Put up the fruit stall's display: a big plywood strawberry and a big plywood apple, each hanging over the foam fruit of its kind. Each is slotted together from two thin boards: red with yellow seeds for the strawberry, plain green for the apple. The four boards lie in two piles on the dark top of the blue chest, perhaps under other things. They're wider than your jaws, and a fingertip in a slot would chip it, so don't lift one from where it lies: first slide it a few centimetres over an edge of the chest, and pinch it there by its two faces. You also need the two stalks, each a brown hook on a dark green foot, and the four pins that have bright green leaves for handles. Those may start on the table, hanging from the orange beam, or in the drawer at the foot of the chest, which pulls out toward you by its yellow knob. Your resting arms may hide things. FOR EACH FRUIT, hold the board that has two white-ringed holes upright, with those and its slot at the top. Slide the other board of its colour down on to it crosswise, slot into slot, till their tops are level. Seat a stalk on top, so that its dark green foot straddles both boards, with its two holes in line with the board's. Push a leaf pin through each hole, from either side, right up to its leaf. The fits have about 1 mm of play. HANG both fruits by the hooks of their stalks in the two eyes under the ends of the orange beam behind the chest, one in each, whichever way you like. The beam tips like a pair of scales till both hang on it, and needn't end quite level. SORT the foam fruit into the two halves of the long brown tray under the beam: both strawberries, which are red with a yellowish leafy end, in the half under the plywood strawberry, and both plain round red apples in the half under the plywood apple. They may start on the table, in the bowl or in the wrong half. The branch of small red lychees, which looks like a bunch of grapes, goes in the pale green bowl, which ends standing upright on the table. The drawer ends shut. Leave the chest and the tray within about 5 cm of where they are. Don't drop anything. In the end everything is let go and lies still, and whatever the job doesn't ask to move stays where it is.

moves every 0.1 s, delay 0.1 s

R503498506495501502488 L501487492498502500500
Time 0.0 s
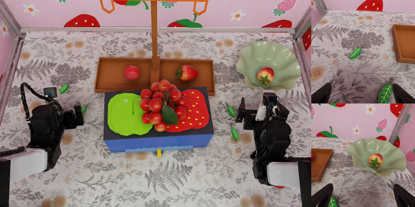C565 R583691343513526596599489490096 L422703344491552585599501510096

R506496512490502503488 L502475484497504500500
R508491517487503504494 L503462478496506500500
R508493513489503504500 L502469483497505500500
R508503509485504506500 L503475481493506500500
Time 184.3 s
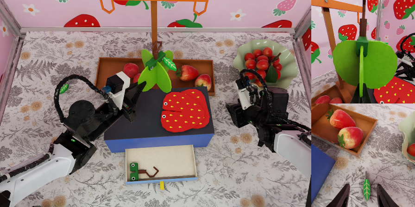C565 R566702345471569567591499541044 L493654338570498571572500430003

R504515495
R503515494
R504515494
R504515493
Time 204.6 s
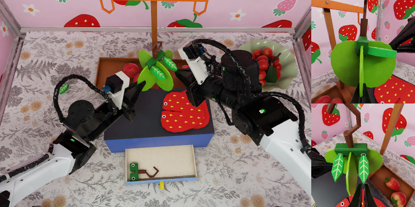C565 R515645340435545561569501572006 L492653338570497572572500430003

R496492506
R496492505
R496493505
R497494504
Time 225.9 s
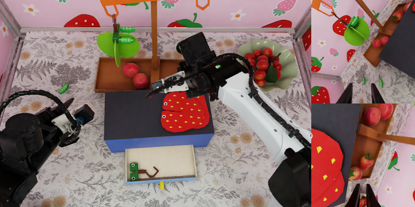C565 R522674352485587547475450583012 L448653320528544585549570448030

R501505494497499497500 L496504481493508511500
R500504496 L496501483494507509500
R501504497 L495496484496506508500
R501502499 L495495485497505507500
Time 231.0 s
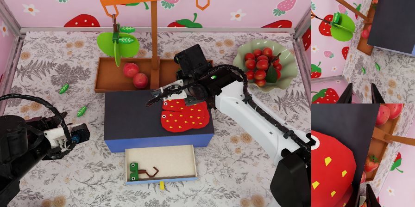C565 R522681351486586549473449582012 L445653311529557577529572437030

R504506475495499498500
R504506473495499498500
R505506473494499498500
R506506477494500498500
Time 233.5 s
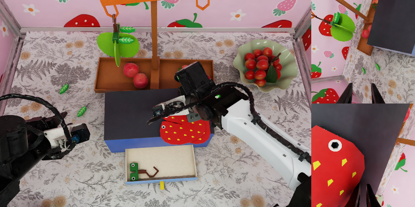C565 R523681338486587548473450582012 L445653311529557577529572437030

R498449492508505500540
R492435491516508503540
R486441484523509505540
R485450482526512506540
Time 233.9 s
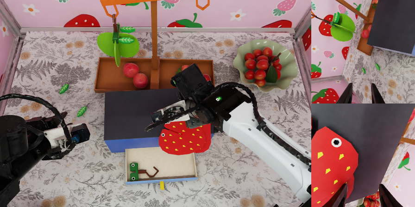C565 R522673328491588547472453583061 L445653311529557577529572437030

R486462481527514507535
R486469483527516507516
R485470485528517509500
R483466486529517511500
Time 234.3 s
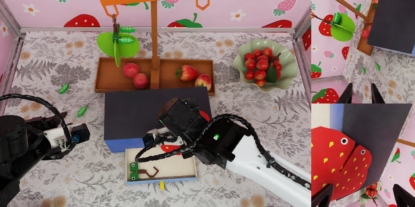C565 R519670313496581559473442577095 L445653311529557577529572437030

R483465484530518512500
R483465482530518513500
R486467482529518513500
R488479486530520513500
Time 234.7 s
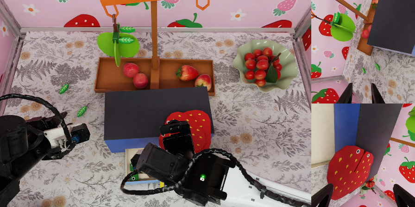C565 R513666301499568574480428566095 L445653311529557577529572437030

R489492490532521512500
R491506499534521513500
R494512505534519514500
R495504510529515515500
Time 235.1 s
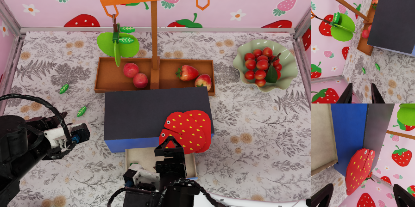C565 R513674295512550586487415551095 L445653311529557577529572437030

R492494519526511516500
R491488524524508516500
R490487522520505514500
R489486524517504513500
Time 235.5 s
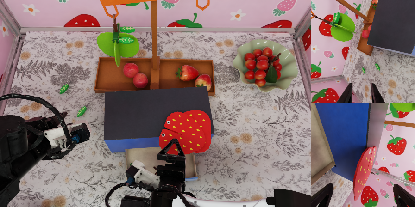C565 R514677298518539590494409540095 L445653311529557577529572437030

R488485524515502512500
R488483524514502511500
R487481519513501510500
R486478517513500510500
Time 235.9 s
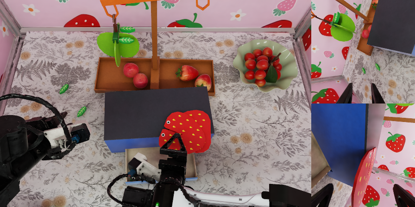C565 R515679303520535592496407536095 L445653311529557577529572437030

R488478516513500510500
R490477518513501509500
R490476518513502510500
R490475519513502510500
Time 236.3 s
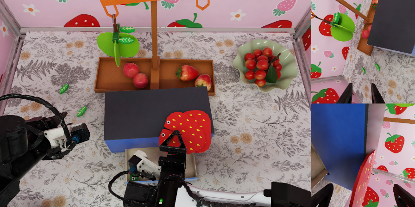C565 R515680305520533592496406535095 L445653311529557577529572437030

R490476516513502510500
R490475513512502510500
R489474510512502510500
R491475509512502510500
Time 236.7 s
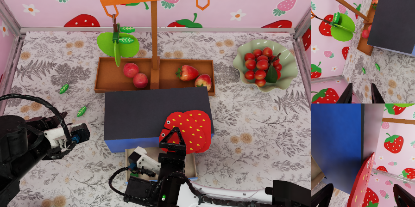C565 R515680307519532593496406534095 L445653311529557577529572437030

R491475509511502510500
R492475509511502510500
R493477508510502509500
R493482506508502508500
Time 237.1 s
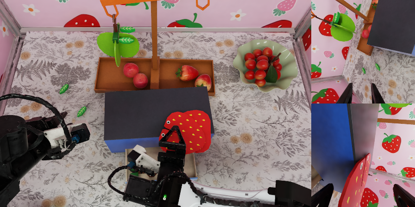C565 R514677308519529594499404529095 L445653311529557577529572437030

R494488504506502506500
R495492503504501504500
R496496502502501503500
R498500501
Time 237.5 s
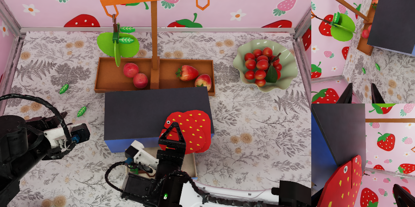C565 R513674309519524595503403524095 L445653311529557577529572437030

R499502500
R500503499
R500504499
R500504499
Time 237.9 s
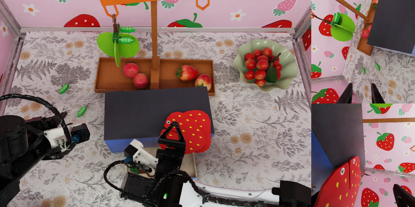C565 R513673309519524595506403523095 L445653311529557577529572437030

R500504499
R500503499
R500502499
hold
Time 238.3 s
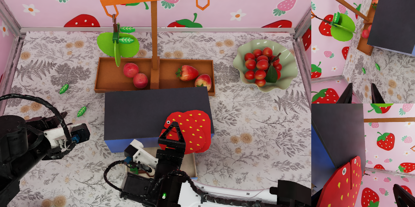C565 R513673309519524595505403524095 L445653311529557577529572437030

hold
R500502498
R500503497
R500504495499501500500
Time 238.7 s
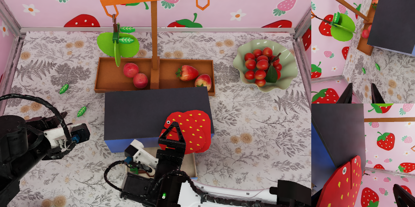C565 R513674309520524595505403524095 L445653311529557577529572437030

R500504494499502500500
R500502492
R503501490500502500500
R504500489500503500500
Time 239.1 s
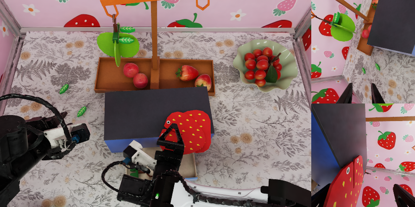C565 R513674308521525595506403524095 L445653311529557577529572437030

R504500489500503499500
R505500490500503499500
R508499490500503498500
R507499492500503498500
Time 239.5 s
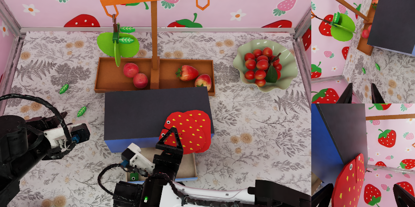C565 R512674305524525594508403523095 L445653311529557577529572437030

R506500494
R506500496
R505500497
R504500498
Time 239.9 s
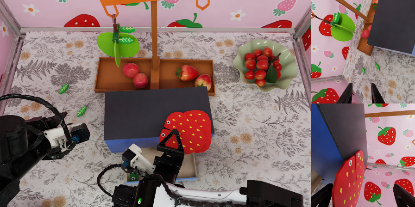C565 R513674304526524594509403523095 L445653311529557577529572437030

R503501498
R502501498
R501501498
R501501499
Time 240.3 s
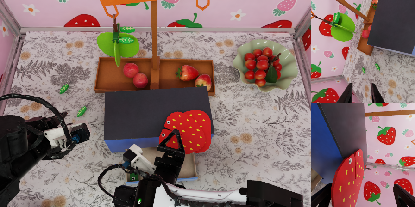C565 R513674304526524594508403523095 L445653311529557577529572437030

R501502499
hold
hold
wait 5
R501501500499500500460
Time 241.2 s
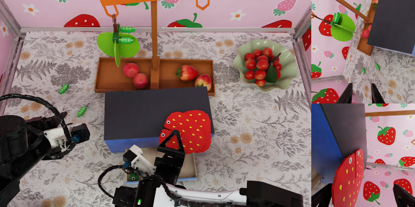C565 R513674304526524594507403523095 L445653311529557577529572437030

R501501500499500500460
R501501500500500500460
R500500500500499500460
R500499501500499500460
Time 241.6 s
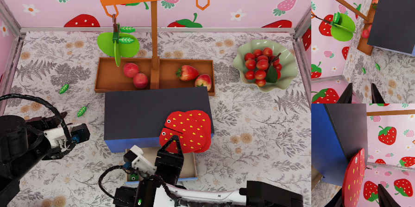C565 R514674304526525593507403524037 L445653311529557577529572437030

R499498501500499500473
R499496501501500501490
R499497500
R499497500
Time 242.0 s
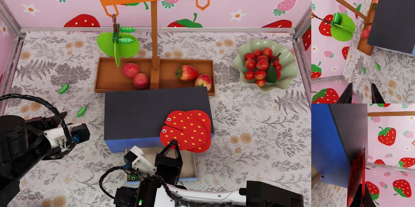C565 R514675304526524594505403524003 L445653311529557577529572437030

R499497500
R499498500
R499498500
hold
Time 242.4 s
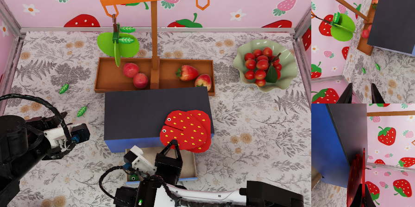C565 R514674304526524594506403523003 L445653311529557577529572437030

hold
hold
hold
hold
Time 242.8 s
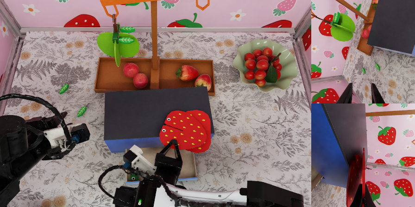C565 R513674304526524594507403523002 L445653311529557577529572437030

R500495501
R500489503
R500484504
R501480505
R502471509
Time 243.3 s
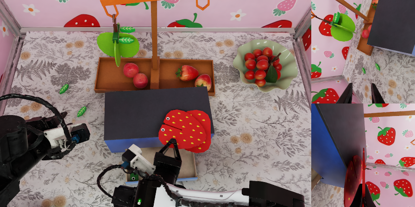C565 R512671304525525594508403523003 L445653311529557577529572437030

R502463513
R506457519500498503499
R509456521500496507499
R507468516500496507499
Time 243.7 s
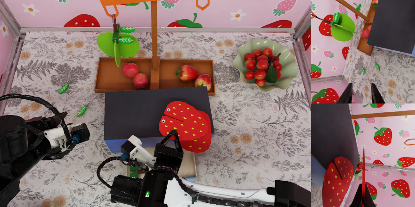C565 R515659308523526594513404524003 L445653311529557577529572437030

R506480516500493510499
R504492516500491513498
R508495518500490518499
R506486520502490524499
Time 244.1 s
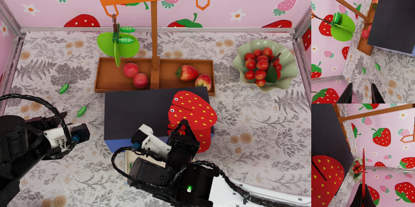C565 R520655311517530594519406526003 L445653311529557577529572437030

R502483519503488527499 L512503497502499501540
R501485519503487527499 L525506494504499503540
R501484518503487528499 L535510491505499504540
R500482518503487529498 L532515493505495505528
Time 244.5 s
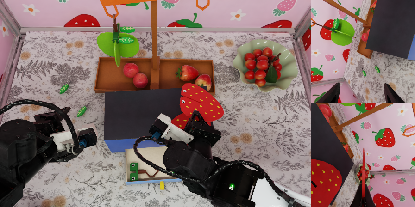C565 R528653317502533594541414529003 L454653307533554577523575438078

R500481517503486529498 L525513497506490505518
R500481516504485529498 L525514500507489505505
R500481516505485529499 L525514501508488505500
R499479515505484530498 L526513500508489505500
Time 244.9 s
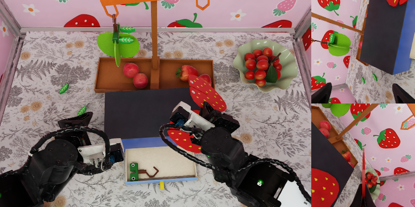C565 R534651322488533594558426534003 L467657304530552580518579441095

R497477514506485529498 L528512498509489505500
R495475512507485529499 L530511497510490504500
R493475509507486526499 L526508497510491503500
R494474509508487525498 L527505497510491503500
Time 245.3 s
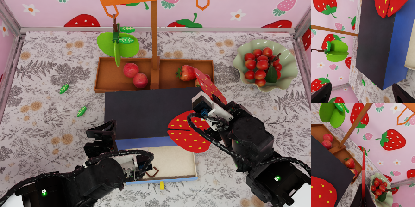C565 R538650327474531591570441540003 L479663301523550583512583446095

R496472509508487525498 L529502497511492502500
R497472508509488524498 L530501496510493503500
R499471508510488524498 L532502495510494503500
R499470508510488524498 L532501494510494503500
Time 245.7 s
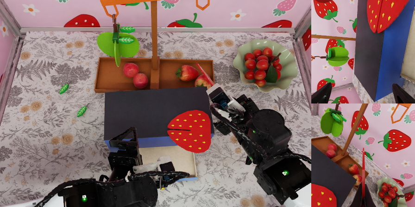C565 R541649329465527590577454544003 L489666299519546587510587452095

R499469507511488523498 L531502494510494503500
R499468507511488523498 L531504493510495504500
R500470508511488522498 L531505493510495505500
R501471507511489521498 L529504493510495505500
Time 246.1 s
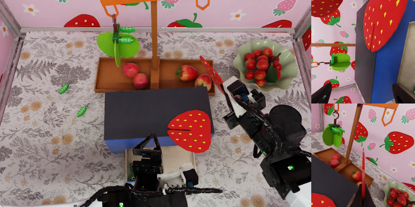C565 R544646333455518588583472548003 L504669296516539591508591459095

R502470507511489521498 L530506492510495507500
R501469505511488520499 L527507491510496508500
R503469505512489519498 L525507492510496509500
R500472501512491514498 L512505494509497509500
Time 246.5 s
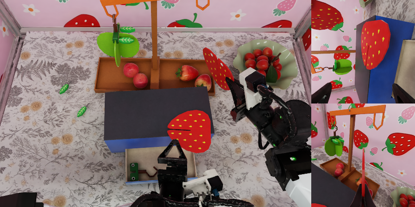C565 R547644337448509585584488552003 L517671293514534593507593465095

R499474499512491512498 L508504496508497509500
R499475498512492510498 L505503496508497509500
R502477499511494509498 L508503495508497509500
R502480499510495508498 L507505495507498509500
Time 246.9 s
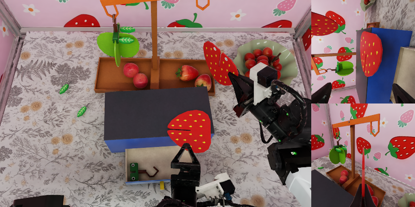C565 R548642338444502583582496556003 L522672292512531594506595469095

R501481498510495506498 L503505495506498509500
R501482498510496505498 L500504497506498509500
R502484498510496504498 L500503497506498509500
R502484498510497504498 L501504496506499509500
